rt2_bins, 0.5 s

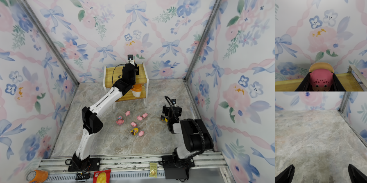R 375 -334 74, 88 -23 -41, -22 -97 7, 92. L 560 -30 383, 100 -3 -3, -3 -100 -2, 37. Camera -100 -71 892, 62 1 -78, -3 -100 -3

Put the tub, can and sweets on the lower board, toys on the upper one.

0 128 128 128 128 128 128 0 131 128 121 130 131 129 165
